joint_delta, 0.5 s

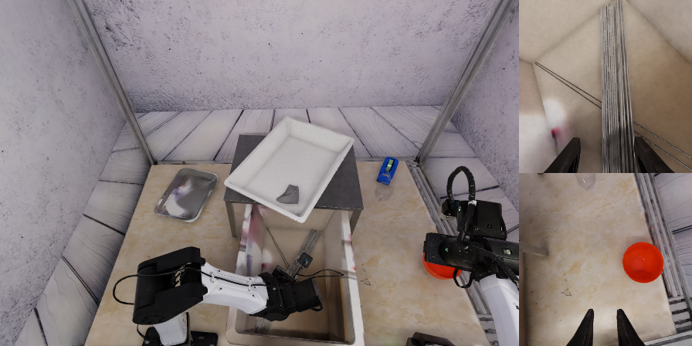R joints -7 54 62 -68 0 0, 220 -336 224, 51 -7 -86, -14 -99 0, 24. L joints -74 95 44 -16 -39 -31, 195 22 44, 69 -11 -72, -45 -84 -30, 49. Camera -150 43 883, 67 9 -74, 9 -100 -4

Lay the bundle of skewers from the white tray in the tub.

L473356610253579454501
